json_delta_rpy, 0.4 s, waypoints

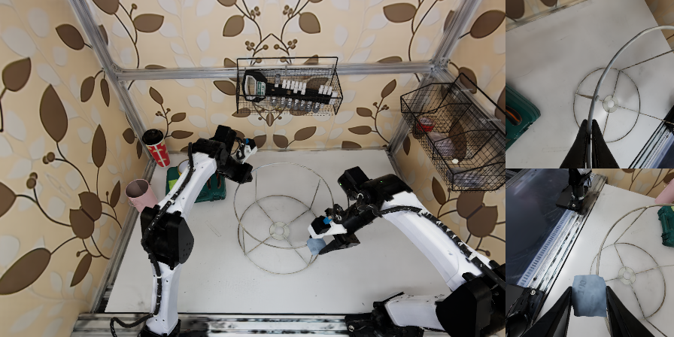R 177 -135 222, -15 68 -72, 96 26 5, 43. L 446 36 197, 20 -50 -84, -66 -70 26, 4. Camera -107 42 879, 66 -3 -75, -9 -100 -4

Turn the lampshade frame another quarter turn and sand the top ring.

{"right": {"position": {"x": 18.3, "y": -5.1, "z": -3.8}, "rotation": {"roll": -2.6, "pitch": -3.4, "yaw": -1.5}, "grip": 0.00}, "left": {"position": {"x": -2.7, "y": 0.0, "z": -1.1}, "rotation": {"roll": 0.3, "pitch": 0.2, "yaw": 0.1}, "grip": 0.00}}
